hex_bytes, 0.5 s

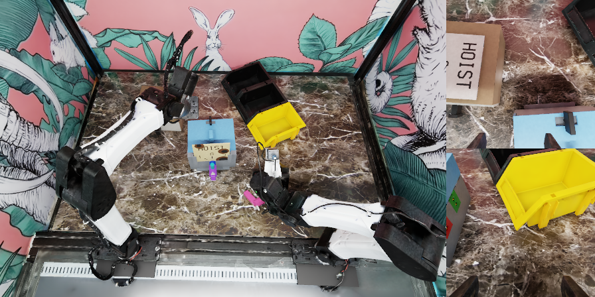R 147 787 351, -1 49 87, 100 -3 3, 66. L -124 685 514, 2 81 59, 100 -2 -1, 49. Camera 875, 0 88 47, 100 0 0

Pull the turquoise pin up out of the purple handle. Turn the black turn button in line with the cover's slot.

7DE5D668D85E8207FF608817A4C7BD8096207A9C35
